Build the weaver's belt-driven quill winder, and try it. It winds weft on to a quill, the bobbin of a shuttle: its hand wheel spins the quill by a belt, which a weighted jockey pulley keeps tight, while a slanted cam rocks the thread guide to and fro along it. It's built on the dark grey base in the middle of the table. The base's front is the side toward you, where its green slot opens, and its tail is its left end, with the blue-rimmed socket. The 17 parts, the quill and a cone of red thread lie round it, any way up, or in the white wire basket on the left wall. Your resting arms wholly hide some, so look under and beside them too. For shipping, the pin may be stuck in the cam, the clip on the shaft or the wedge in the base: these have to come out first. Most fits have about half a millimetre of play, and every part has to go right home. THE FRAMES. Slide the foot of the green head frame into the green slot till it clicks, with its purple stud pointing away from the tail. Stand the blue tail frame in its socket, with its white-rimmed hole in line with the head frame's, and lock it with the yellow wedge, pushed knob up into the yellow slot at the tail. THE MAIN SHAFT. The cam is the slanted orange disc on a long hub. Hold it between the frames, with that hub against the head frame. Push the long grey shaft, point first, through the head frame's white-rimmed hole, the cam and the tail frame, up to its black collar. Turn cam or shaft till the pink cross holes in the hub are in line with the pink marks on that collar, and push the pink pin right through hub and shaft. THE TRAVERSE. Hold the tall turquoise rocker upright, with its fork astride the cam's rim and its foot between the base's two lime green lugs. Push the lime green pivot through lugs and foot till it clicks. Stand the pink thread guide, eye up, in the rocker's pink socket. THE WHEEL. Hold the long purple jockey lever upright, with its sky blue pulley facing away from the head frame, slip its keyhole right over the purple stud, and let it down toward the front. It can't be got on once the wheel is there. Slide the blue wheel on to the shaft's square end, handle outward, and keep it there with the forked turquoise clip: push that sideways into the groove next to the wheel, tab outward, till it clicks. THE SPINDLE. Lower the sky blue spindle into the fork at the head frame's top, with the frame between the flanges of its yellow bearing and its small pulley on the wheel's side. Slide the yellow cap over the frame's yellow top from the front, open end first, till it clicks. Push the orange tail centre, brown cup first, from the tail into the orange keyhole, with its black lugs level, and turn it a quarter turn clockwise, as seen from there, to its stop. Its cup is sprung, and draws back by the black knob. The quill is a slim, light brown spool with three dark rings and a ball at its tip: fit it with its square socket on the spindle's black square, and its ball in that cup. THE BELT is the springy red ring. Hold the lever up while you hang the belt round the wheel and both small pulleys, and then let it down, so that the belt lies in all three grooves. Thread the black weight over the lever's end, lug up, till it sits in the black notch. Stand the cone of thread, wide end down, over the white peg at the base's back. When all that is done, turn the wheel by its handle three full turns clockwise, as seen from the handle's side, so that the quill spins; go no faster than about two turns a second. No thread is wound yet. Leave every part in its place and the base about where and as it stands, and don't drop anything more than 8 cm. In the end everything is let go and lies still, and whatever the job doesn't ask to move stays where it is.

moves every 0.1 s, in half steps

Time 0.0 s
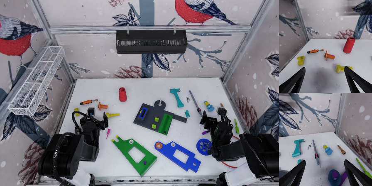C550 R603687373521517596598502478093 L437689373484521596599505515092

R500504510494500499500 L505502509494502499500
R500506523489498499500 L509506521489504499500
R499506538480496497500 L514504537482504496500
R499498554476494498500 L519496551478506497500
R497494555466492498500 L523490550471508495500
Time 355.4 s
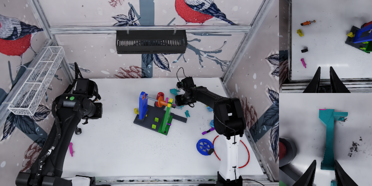C550 R565710409486590542597505522043 L448658351498591541600501502022

R505480559523510497500 L500494497
R507480555520510497500
R507482552520510497500
R507482552520510497500
R505484546518508497500
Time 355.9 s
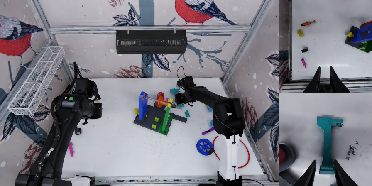C550 R565708413488588547598503520043 L448657351498591541600501502022

R504488532513506497500
R502492519509504498500
R500496507
hold
hold
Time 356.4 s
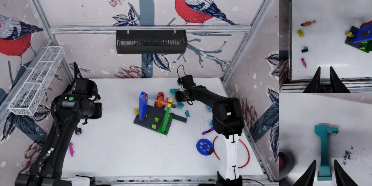C550 R566707417490585552599501517043 L448657351498591541600501502022

R499504496
R499504496
R499504496
R499504496
R499502496
R500502497
R499504496
R500502497
R498512501
R498520507499498498500
R497528512
R497528515
R496516521
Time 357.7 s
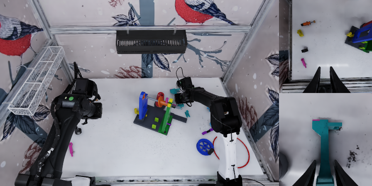C550 R566713417491587549599501517043 L448657351498591541600501502022

R495500524506498501500
R495494526508498501500
R495496526508498501500
R497502525507498500500
R496502521
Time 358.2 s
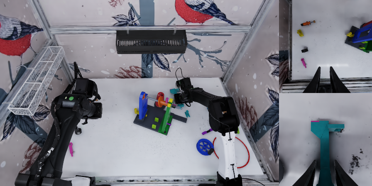C550 R565715419491586550599501517043 L448657351498591541600501502022

R498496517504498499468
R499496511503498500468
R499496511502498499483
R500496510502498499490
R500496510502498499490
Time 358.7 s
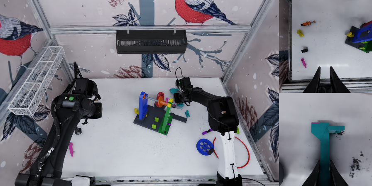C550 R565715420490585551598501517023 L448657351498591541600501502022

R501498504502498499490
hold
hold
hold
hold
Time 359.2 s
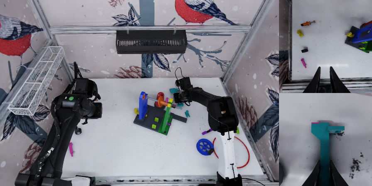C550 R565715421490585551598500518023 L448657351498591541600501502022

hold
R501498502500500500522
R501498502500500500522
R501498502500502500515
hold
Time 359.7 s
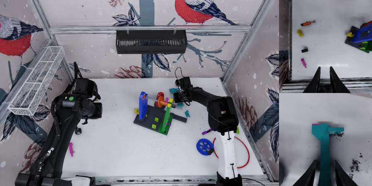C550 R565714421490585552598500518043 L448657351498591541600501502022

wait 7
R500490490
R502478483498500501500
R503462475
R506446468
R506434465
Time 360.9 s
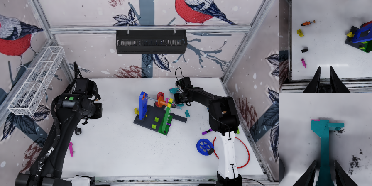C550 R565713418491587549598500518043 L448657351498591541600501502022

R506426468
R503440478507500502500
R501458482
R501474484
R500478490
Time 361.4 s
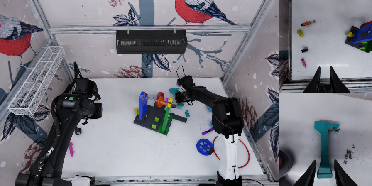C550 R566708416490586550598501518043 L448657351498591541600501502022

R498476491
R500474493
R499474496
R497476500
R498484501
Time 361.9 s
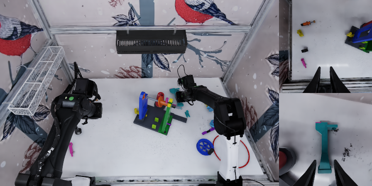C550 R566705415490585552598501518043 L448657351498591541600501502022

hold
R497506500
R500506500
R498506501
R498504501
hold
R498504501
hold
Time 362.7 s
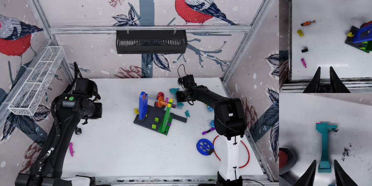C550 R566704415490585552598501518043 L448657351498591541600501502022

hold
R500504500
R500504500
R500500503
R499494506
R497506512
R496516521
R496518518
R497520512
R499516508
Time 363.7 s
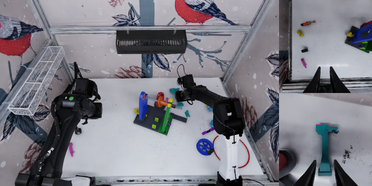C550 R566705417490585552598501518043 L448657351498591541600501502022

R499510508
R499508508
R499508508
R498508507
R500506503
